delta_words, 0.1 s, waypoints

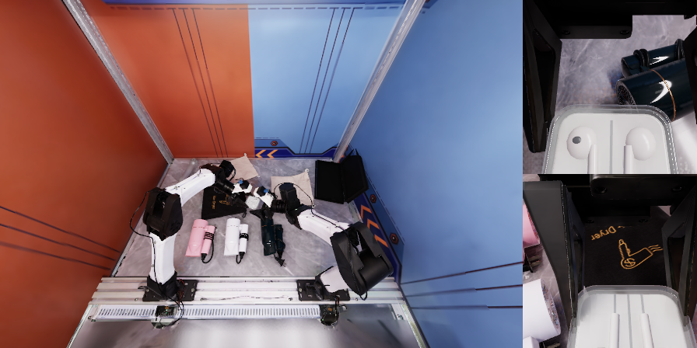R -29 655 370, -86 40 31, 34 2 94, 84. L -66 660 391, 80 53 -29, -33 -1 -94, 57. Camera 793, 0 76 65, 100 1 0

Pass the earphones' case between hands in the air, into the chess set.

R down 3 away 9 tipaway 1 cw 2 open 1 L right 0 tipaway 0 close 10
